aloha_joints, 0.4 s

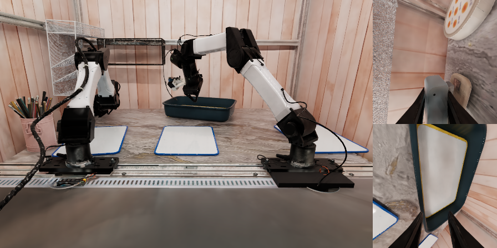R joints 39 139 132 -63 30 -38, 479 -31 121, 53 -19 -82, 78 -26 57, 48. L joints 7 142 89 27 -54 53, 556 509 46, 42 87 -26, 11 -34 -94, 36. Camera -591 5 314, 96 1 -29, 1 -100 0
[0.118, 2.485, 1.549, 0.465, -0.943, 0.919, 0.38, 0.680, 2.417, 2.302, -1.104, 0.515, -0.670, 0.51]

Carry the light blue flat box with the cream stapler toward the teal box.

[0.027, 2.337, 1.404, 0.404, -1.026, 0.849, 0.32, 0.680, 2.417, 2.302, -1.104, 0.515, -0.670, 0.51]
